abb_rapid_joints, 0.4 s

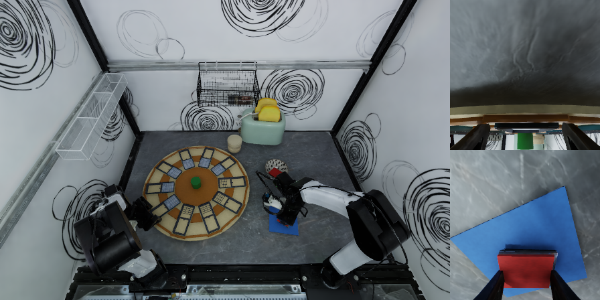R joints 29 92 48 -47 -1 -29, 218 -188 30, 0 0 -100, 84 -54 0, 50. L joints 33 86 39 -40 29 -97, 231 369 38, 32 -37 -87, 75 66 0, 74. Camera -123 66 885, 64 0 -77, 0 -100 0
T_ROB_R: MoveAbsJ [29.0,91.7,48.3,-47.0,-0.9,-29.2], vmax, fine, tool0;
T_ROB_R: g_MoveTo 50.4;
T_ROB_L: MoveAbsJ [33.3,86.1,39.1,-40.2,28.7,-96.8], vmax, fine, tool0;
T_ROB_L: g_MoveTo 73.9;

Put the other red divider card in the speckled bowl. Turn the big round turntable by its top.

T_ROB_R: MoveAbsJ [29.0,89.3,51.5,-52.8,-0.9,-29.2], vmax, fine, tool0;
T_ROB_R: g_MoveTo 46.0;
T_ROB_L: MoveAbsJ [33.3,95.6,47.6,-43.3,28.5,-88.8], vmax, fine, tool0;
T_ROB_L: g_MoveTo 74.6;
